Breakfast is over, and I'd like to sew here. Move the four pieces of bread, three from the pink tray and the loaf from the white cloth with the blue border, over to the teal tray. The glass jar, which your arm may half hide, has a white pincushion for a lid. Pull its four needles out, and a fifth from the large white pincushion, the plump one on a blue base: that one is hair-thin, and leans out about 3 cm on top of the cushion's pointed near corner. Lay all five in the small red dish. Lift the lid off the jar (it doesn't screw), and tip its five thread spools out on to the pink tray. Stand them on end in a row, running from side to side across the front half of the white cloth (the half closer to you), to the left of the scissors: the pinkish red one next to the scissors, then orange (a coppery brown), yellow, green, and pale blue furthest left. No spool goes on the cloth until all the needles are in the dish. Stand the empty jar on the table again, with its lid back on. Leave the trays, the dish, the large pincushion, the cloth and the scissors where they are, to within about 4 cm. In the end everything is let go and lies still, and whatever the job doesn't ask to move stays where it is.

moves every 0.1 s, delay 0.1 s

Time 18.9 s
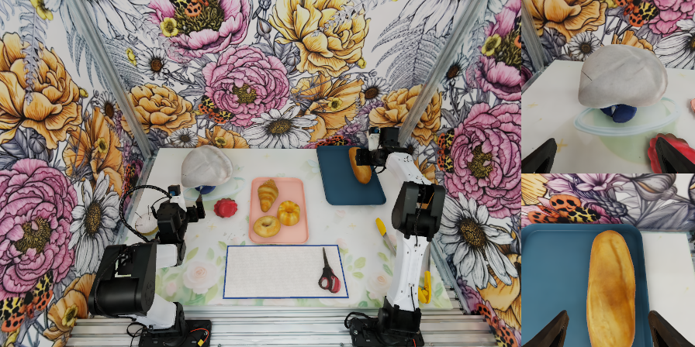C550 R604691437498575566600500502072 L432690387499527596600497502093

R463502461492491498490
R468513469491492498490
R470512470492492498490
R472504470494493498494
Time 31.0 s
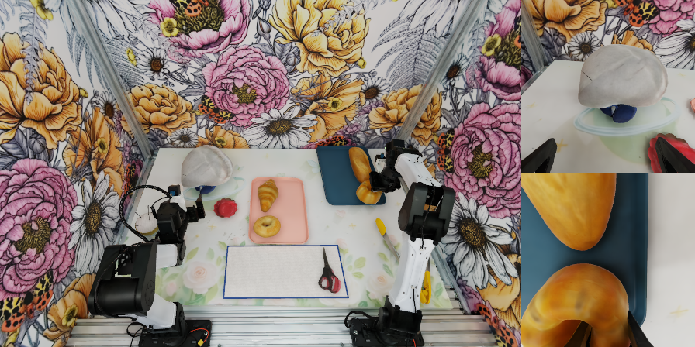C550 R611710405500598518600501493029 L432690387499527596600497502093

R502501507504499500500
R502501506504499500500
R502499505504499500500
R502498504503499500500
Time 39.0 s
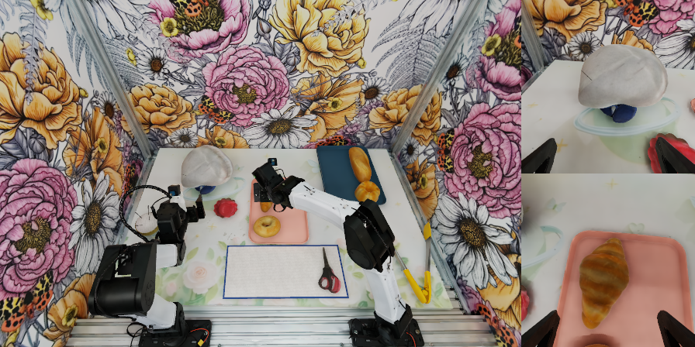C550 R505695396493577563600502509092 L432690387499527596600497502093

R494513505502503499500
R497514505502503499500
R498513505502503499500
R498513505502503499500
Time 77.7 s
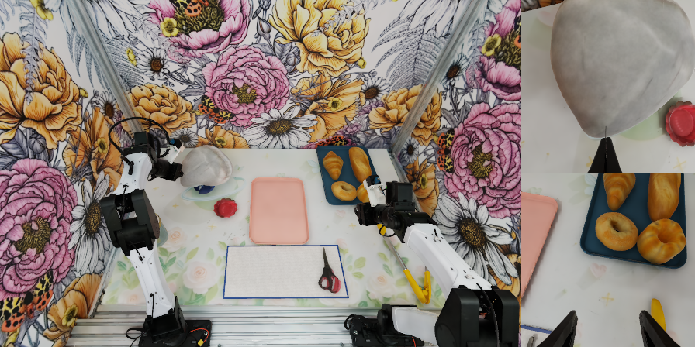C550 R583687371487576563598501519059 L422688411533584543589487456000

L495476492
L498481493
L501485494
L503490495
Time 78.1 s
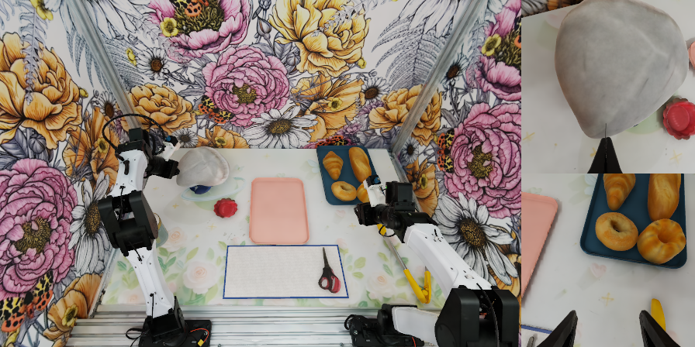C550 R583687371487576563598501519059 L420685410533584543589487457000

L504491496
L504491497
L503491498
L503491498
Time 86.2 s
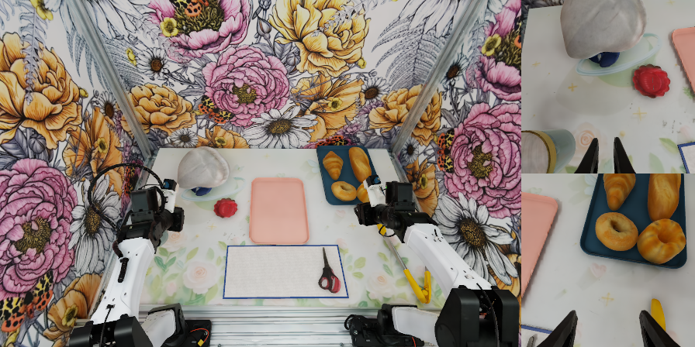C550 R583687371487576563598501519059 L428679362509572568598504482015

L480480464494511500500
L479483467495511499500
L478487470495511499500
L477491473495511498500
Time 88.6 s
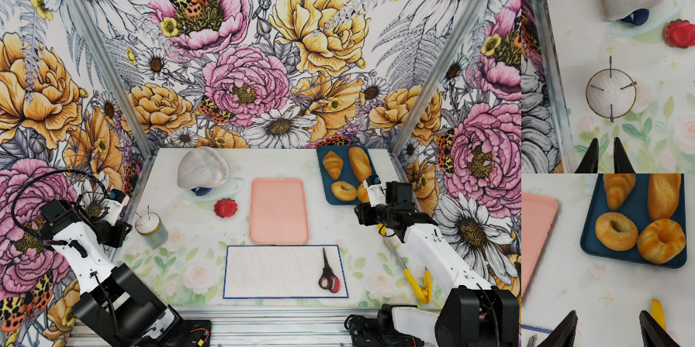C550 R583687371487576563598501519059 L397675347515581557595503470015

L502499500
hold
hold
hold
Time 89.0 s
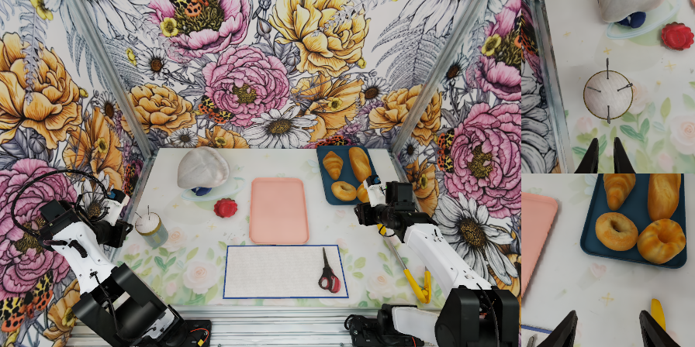C550 R583687371487576563598501519059 L397675347516580558595502470015

L503505503
L506511508500501501500
L506516510
L504518512
L500517512
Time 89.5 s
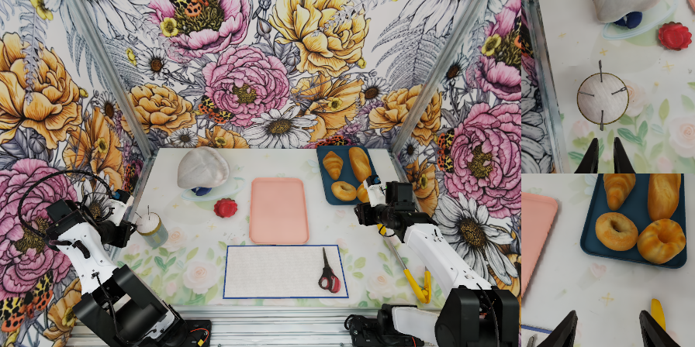C550 R583687371487576563598501519059 L400677349518580558595502468015

L498517512
L498518512499498502500
L497520511498498501500
L496518508497497501500
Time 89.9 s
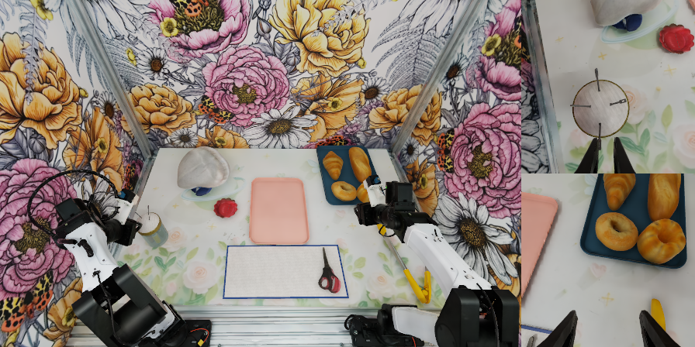C550 R583687371487576563598501519059 L402680352518579559595503467015

L495513505497497501500
L494510503497497502500
L495509501497498502500
L496509501497498501495
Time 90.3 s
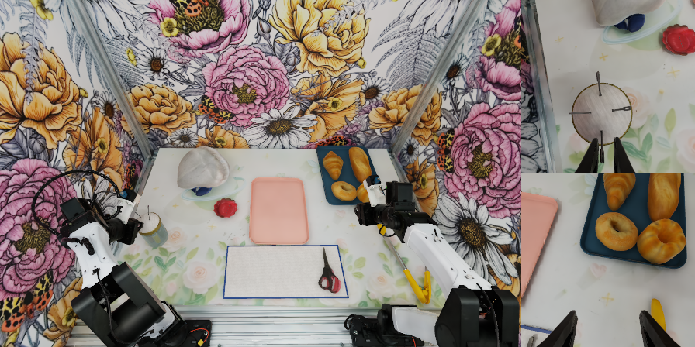C550 R583687371487576563598501519059 L401681353517579559595503469015

L497510500497499501495
L498509500497499501493
L498507500498499500494
L498503500499499500495
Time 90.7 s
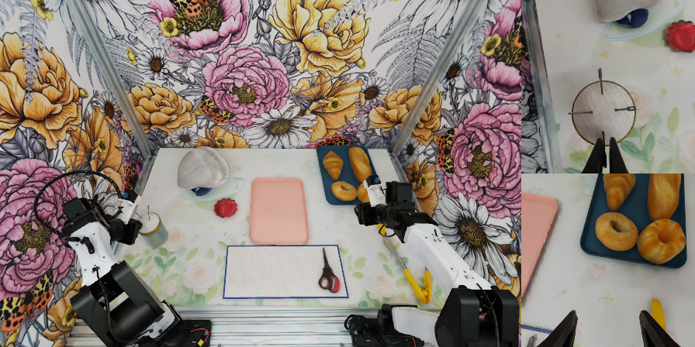C550 R583687371487576563598501519059 L401684353516580558595503469003

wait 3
L500501500500500500505
L498495495
L496490491
L496484489
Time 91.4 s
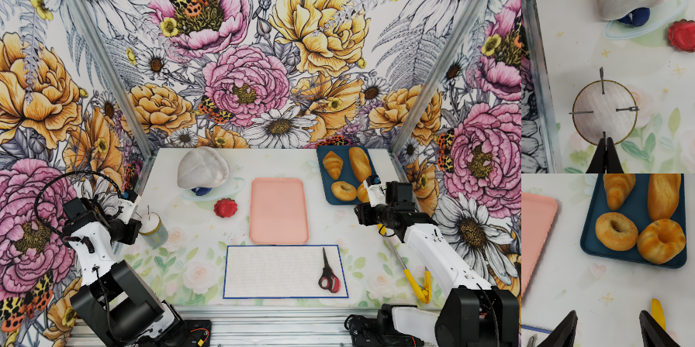C550 R583687371487576563598501519059 L400684353516580558595503470002

L496479487
L498481491
L500485494
L502488496
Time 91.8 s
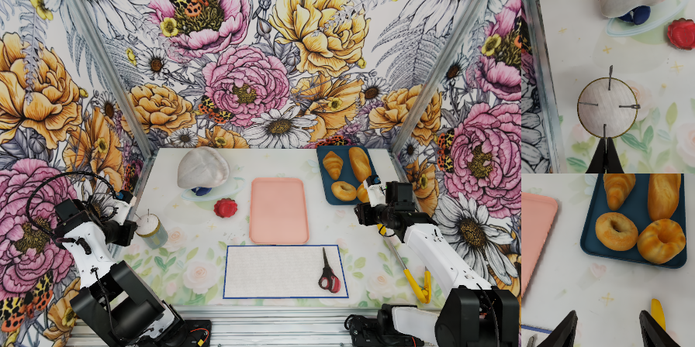C550 R583687371487576563598501519059 L399681351516581557596502471002

L501488498
L501489498
L501489498
L501490499
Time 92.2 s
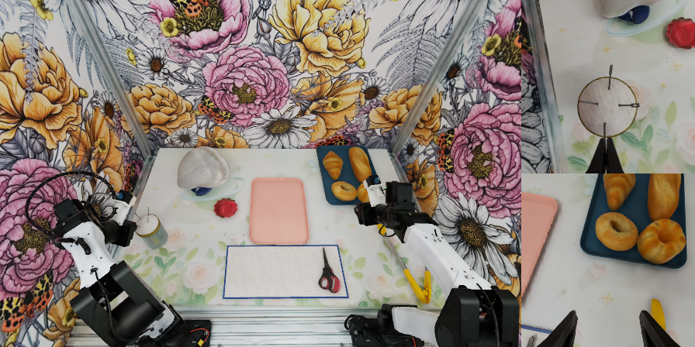C550 R583687371487576563598501519059 L399681350516581556595502470002

L501491500
L502494501
L501496501
L501498502
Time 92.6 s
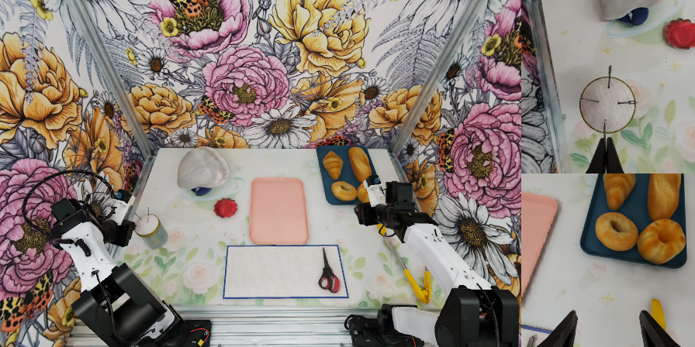C550 R583687371487576563598501519059 L399679350515581557595504470002

hold
hold
hold
hold
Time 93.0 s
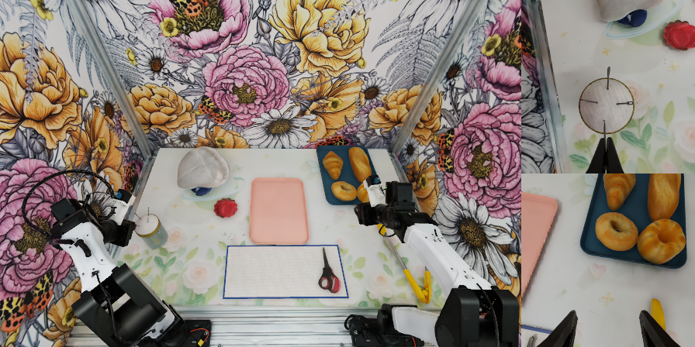C550 R583687371487576563598501519059 L399678350516580558595503469002

hold
L507489501501499499500
L513478501503499499500
L527469503505499499500
L541466504506499498500
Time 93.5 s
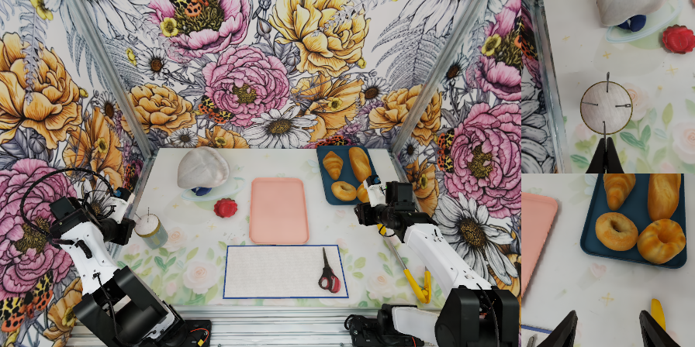C550 R583687371487576563598501519059 L401673351514578560595506470002

L548481508504499496500
L545497510502497495500
L537512512499495496500
L528524517500493496500
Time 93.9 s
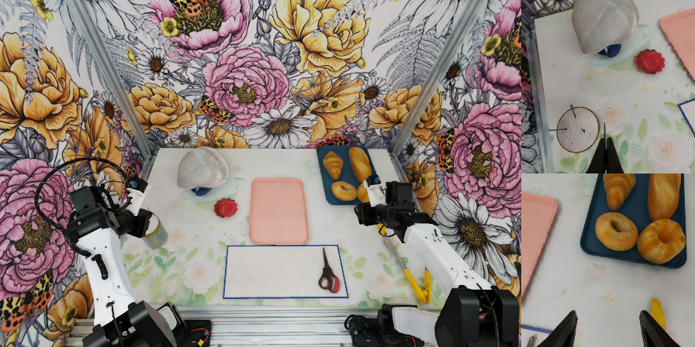C550 R583687371487576563598501519059 L419667353521574564593504465002

L522526523503491498500
L517526527506490499500
L515523532508490500500
L513520536511490500500
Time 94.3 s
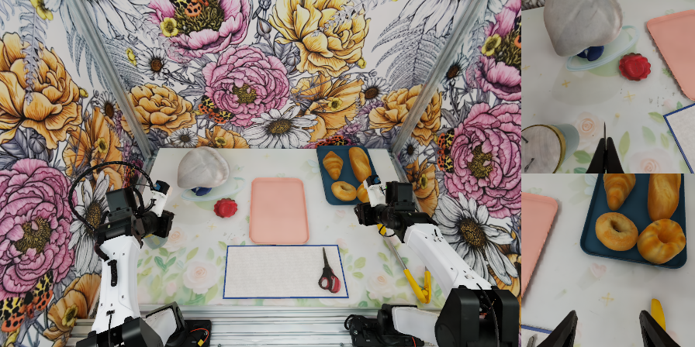C550 R583687371487576563598501519059 L431676358524572565594500465002

L513518537512490500500
L514519538512490500500
L514519539512490500500
L514519539513490500500
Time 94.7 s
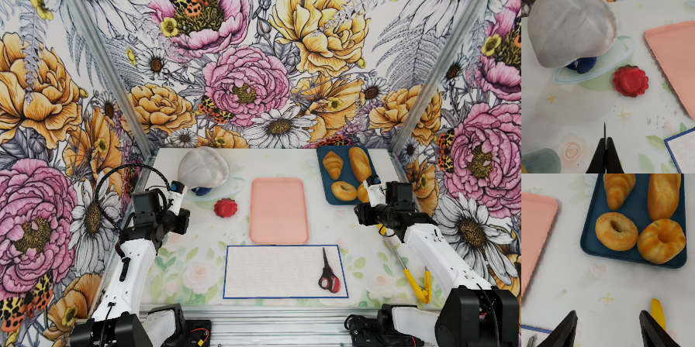C550 R583687371487576563598501519059 L440683367524567570594500467002

L514518538513490500500
L515517538514490499500
L515515538515491499500
L516515538515491499500
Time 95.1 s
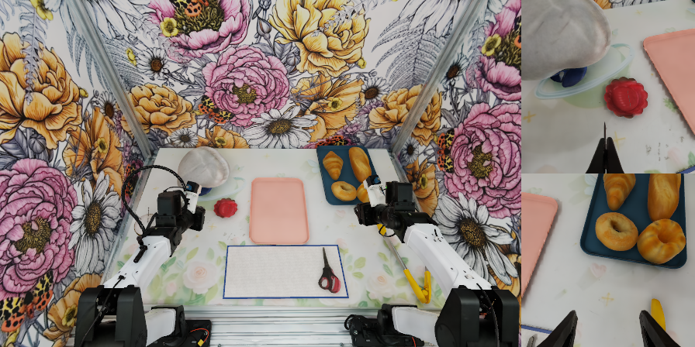C550 R583687371487576563598501519059 L448692375524562575595501469002

L516514537516491498500
L515512535516491498500
L512515530514491498500
L509516526513491499500
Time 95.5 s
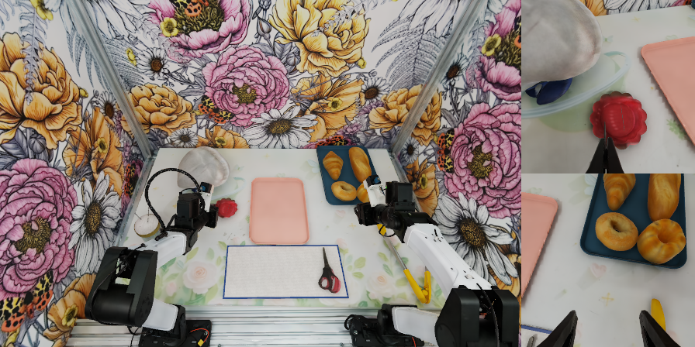C550 R583687371487576563598501519059 L457701384524556580596501471002

L504511519511492499500
L500511514509493500500
L498509510508493500500
L498512508507494500500
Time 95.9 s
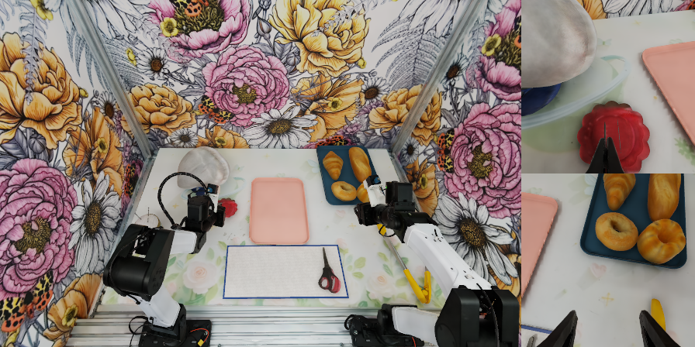C550 R583687371487576563598501519059 L460706389523551583596501473002

L498513504505495500500
L496511503504495501500
L496508503504495501500
L497509502503495501500
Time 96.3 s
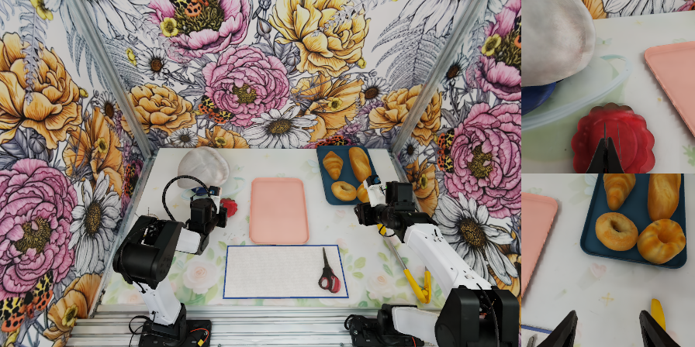C550 R583687371487576563598501519059 L461709390522549584596502473002

L497510501503495501500
L496511501502495501500
L496511501502495501500
L495508500502495501500
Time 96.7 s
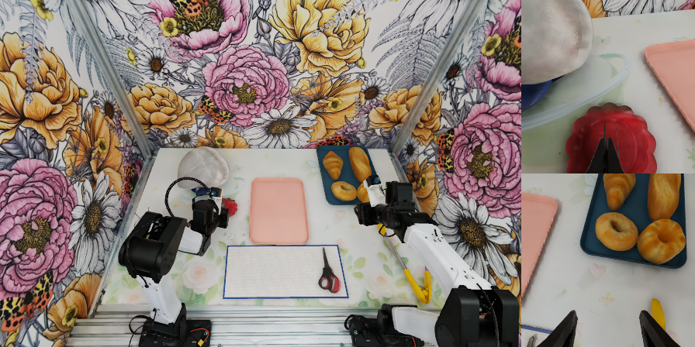C550 R583687371487576563598501519059 L461712391522549584596502474002

L495505500502496501500
L494502500502496501500
L494503500502496501500
L494503500502495501500
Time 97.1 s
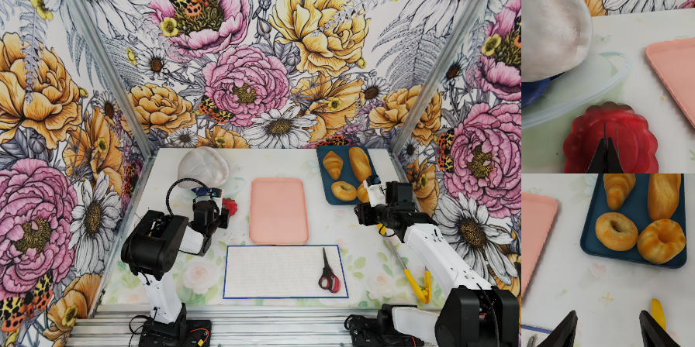C550 R583687371487576563598501519059 L462712391522549584596502474002

L494503500502495501500
L495504498501496501500
L496503498
L498502499
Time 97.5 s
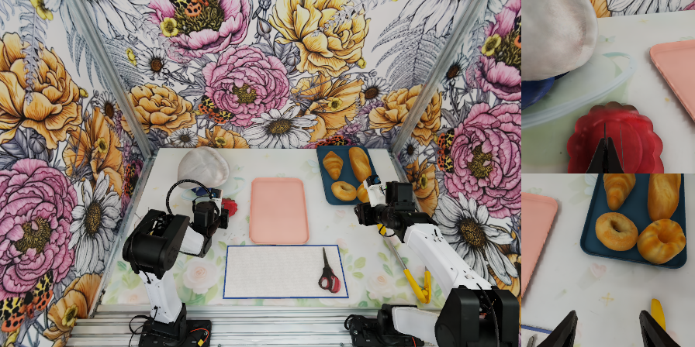C550 R583687371487576563598501519059 L460713391519548586597503477002

hold
hold
hold
hold
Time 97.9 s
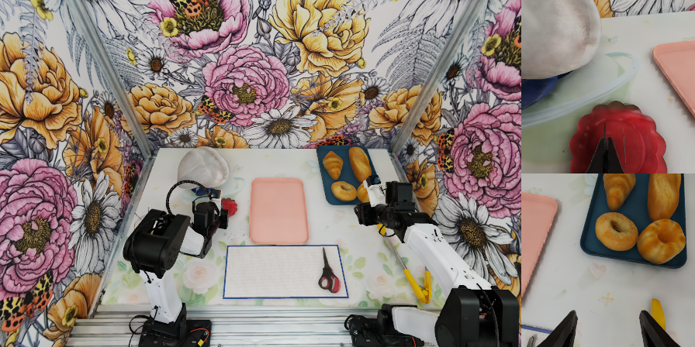C550 R583687371487576563598501519059 L460713391518547586597503478002

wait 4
L501501499500500500514
L500501499500500500514
L500501499500500500510
hold
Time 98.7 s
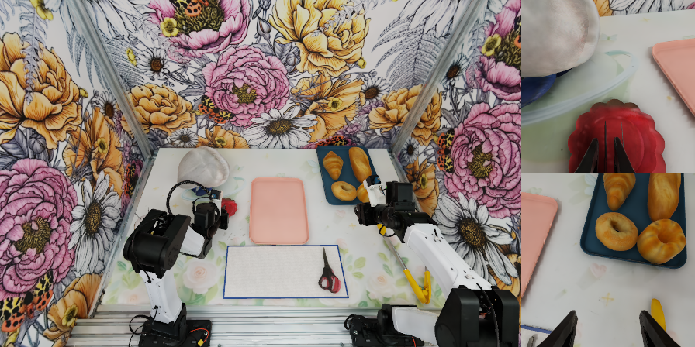C550 R583687371487576563598501519059 L460714391518548586597503478015

L500498501
L500498501
L496486499498499500500
L493473497495498500500
L489453492492497501500
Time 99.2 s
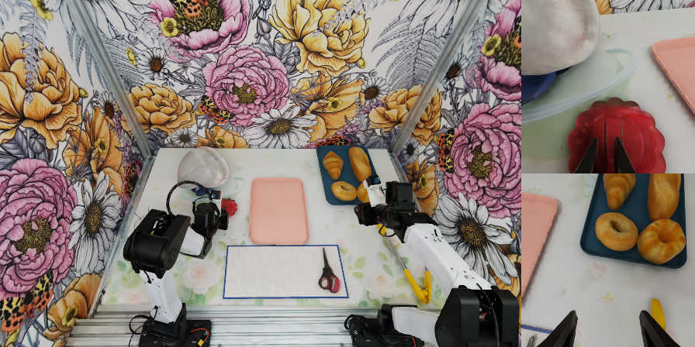C550 R583687371487576563598501519059 L460713389518550585597503478016

L486437490491497502500
L477440479490499505500
L468454467487502509500
L465478458486506512500
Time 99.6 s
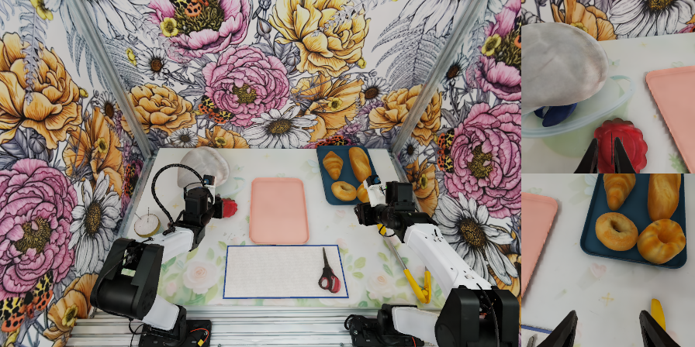C550 R583687371487576563598501519059 L454688387515549586598504481016

L469490457487510513500
L474493459490514512500
L487496470492513509500
L488491471495513508500
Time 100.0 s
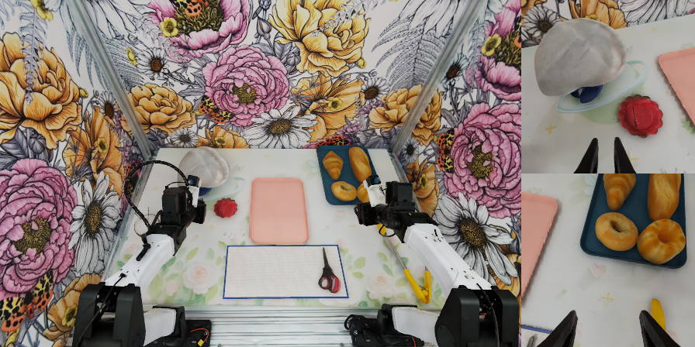C550 R583687371487576563598501519059 L442684377512558581596513476016

L487487470496514509500
L480478467498515509500
L486479475500513507500
L489479475500515507500
